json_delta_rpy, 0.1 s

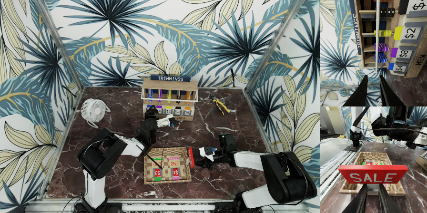R 194 -106 91, -5 98 -20, 100 6 5, 21. L 439 74 163, 100 -6 -7, -7 0 -100, 24. Camera -115 58 879, 62 -2 -78, -1 -100 2

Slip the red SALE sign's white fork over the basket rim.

{"right": {"position": {"x": 0.0, "y": -0.8, "z": 2.6}, "rotation": {"roll": -0.8, "pitch": 0.4, "yaw": -0.4}, "grip": 0.12}}
